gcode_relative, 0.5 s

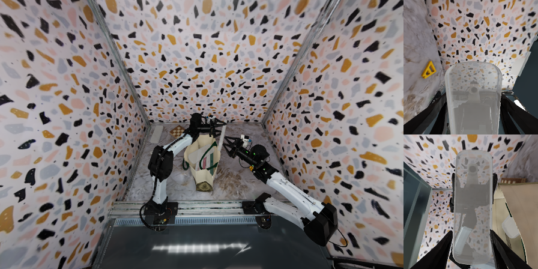R 279 -82 327, 69 72 -1, 0 -1 -100, 64. L 388 -84 322, 1 -100 -1, 1 -1 100, 74. Camera -131 66 885, 64 -2 -77, -1 -100 1

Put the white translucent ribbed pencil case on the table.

T1 G91 G1 X1.2 Y-0.7 Z-0.7 A-0.4 B0.0 C0.2 S94.0
T2 G91 G1 X0.0 Y0.0 Z0.0 A0.0 B0.0 C0.0 S70.3
